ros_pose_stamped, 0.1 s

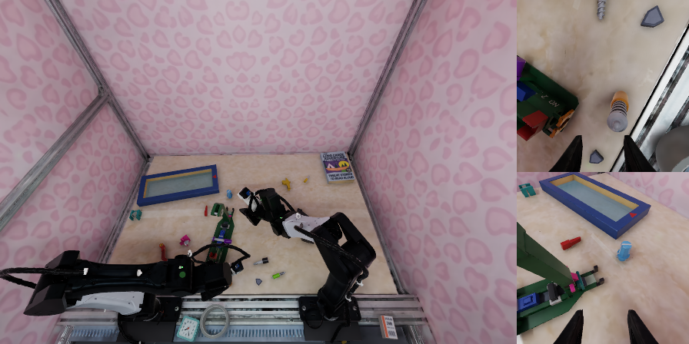R 349 -12 105, 52 69 -51, 82 -58 5, 41. L 83 73 78, 28 -19 -94, -90 -38 -19, 40. Camera -114 -80 884, 64 1 -77, 0 -100 -2
right_pose: {position: {x: 0.3488, y: -0.0118, z: 0.1051}, orientation: {x: -0.767, y: -0.410, z: -0.448, w: 0.207}}
right_gripper: {position: 0.0413}
left_pose: {position: {x: 0.0826, y: 0.0733, z: 0.0781}, orientation: {x: 0.812, y: -0.557, z: 0.175, w: 0.000}}
left_gripper: {position: 0.0395}

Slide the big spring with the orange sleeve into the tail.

right_pose: {position: {x: 0.3489, y: -0.0119, z: 0.1051}, orientation: {x: -0.766, y: -0.411, z: -0.448, w: 0.208}}
right_gripper: {position: 0.0422}
left_pose: {position: {x: 0.0800, y: 0.0707, z: 0.0753}, orientation: {x: 0.827, y: -0.535, z: 0.172, w: 0.028}}
left_gripper: {position: 0.0398}
